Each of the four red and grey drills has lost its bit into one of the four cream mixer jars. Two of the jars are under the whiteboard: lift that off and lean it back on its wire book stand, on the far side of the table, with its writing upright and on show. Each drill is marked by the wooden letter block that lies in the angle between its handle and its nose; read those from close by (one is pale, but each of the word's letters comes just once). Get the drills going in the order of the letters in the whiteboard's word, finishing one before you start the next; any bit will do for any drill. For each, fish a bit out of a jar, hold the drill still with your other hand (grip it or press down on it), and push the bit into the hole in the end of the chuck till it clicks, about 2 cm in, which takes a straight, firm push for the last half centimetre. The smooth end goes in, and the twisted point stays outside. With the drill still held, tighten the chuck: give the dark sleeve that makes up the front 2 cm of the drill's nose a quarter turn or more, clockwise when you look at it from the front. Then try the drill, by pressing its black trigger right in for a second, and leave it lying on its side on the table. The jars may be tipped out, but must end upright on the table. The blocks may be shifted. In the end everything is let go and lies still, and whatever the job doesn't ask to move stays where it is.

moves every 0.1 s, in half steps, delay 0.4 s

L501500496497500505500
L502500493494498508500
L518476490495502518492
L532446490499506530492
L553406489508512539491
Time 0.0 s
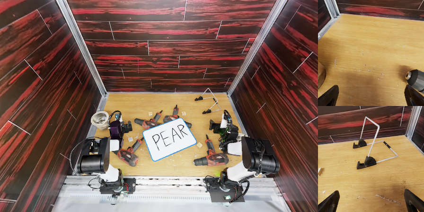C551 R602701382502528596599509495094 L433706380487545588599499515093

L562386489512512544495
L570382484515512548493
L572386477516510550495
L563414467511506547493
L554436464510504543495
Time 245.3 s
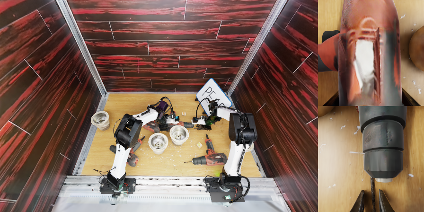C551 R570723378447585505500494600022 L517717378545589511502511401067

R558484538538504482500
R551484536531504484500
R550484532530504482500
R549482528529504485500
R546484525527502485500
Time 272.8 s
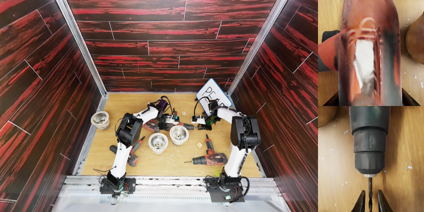C551 R571719375454588507511498599019 L517717379546589505490511401067

R501516497500500513500
R499512498501500508500
R499510498
R499510496
R499510496
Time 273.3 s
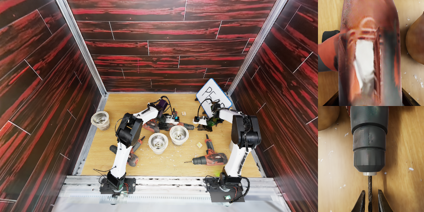C551 R571721375443582508511498599019 L517717379546589505490511401067

R501510496
R501510496
R501510497
R500506500
hold
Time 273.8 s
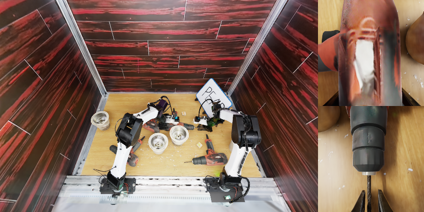C551 R571721375441580508511498599019 L517717379546589505490511401067

hold
hold
hold
hold
hold
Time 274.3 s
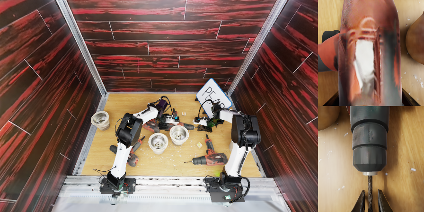C551 R571722375441580508511498599019 L517717379546589505490511401067

R497504499
R496504499
R493506498
R491508499499500498500
R491508499
R491508499
R494510495496500495500
R498514492494500494500
R502516493493502492500
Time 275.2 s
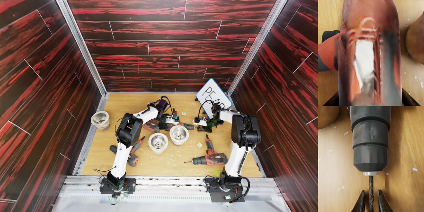C551 R571723375441580508511498599019 L517717379546589505490511401067

R504516492494502494500
R504516492494502494500
R504516492494502494500
R502516493494502494500
R504516492494502494481
R502516493496500493481
R504514499498500492493
R503514497498498492500
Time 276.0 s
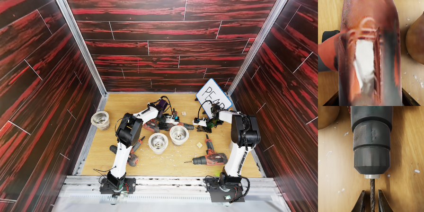C551 R570724374441580508511498599019 L517717379546589505490511401067

R503514497498498492500
R501514497498498494500
R501514497498498494499
R501514497500498494499
R503514497500498494499
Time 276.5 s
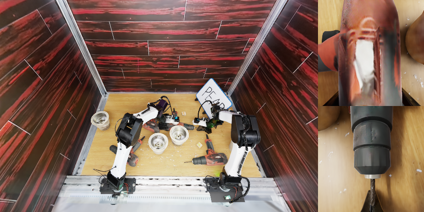C551 R570724374441580507512500599002 L517717379546589505490511401067

R503514497498498494498
R503514495498498494499
R503514495498498494499
R503514495498498494499
R503514495498498494499
R503514495498498494499
R503514495498498494499
R503514495498498494499
R503514495498496494499
R503514495498496494499
R494510495499498503499 L505502496497500497490
R488508495499498511499 L510506493496502495490
R470516484495494516499 L524516478494508494490
R453524471492488519499 L537526465489512491490
R432532457486484523499 L553538448484516490490
R412540440481478527499 L566552431481520487490
R414540441480478523499 L565552433482520489490
R415540445481478519499 L563550434482520489490
R403546432478474516499 L577564412477526486490
